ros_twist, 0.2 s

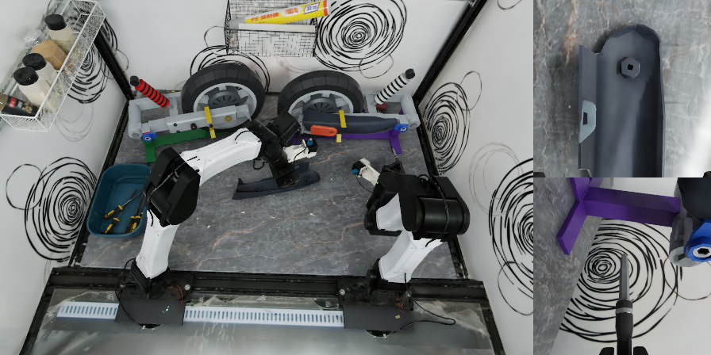R 366 -404 98, 84 -52 -16, 19 0 98, 10. L 342 -64 93, 13 -37 -92, -95 -32 0, 87. Camera -130 -11 886, 49 2 -87, 3 -100 0

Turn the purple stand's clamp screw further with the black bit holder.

right_twist: {linear: {x: 0.013, y: -0.006, z: 0.070}, angular: {x: -0.01, y: -0.28, z: -0.01}}
right_gripper: {position: 0.000}
left_twist: {linear: {x: 0.000, y: 0.000, z: 0.000}, angular: {x: 0.00, y: 0.00, z: 0.00}}
left_gripper: {position: 0.088}
